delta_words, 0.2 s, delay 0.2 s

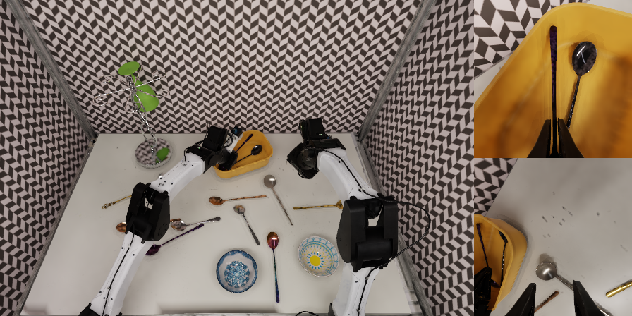R 204 758 573, -8 88 47, 70 39 -60, 39. L -22 841 683, 38 71 59, 78 9 -61, 7. Camera 889, 0 78 62, 100 0 0

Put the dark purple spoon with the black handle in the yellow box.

R right 0 open 1 L up 2 near 1 tipaway 0 close 7
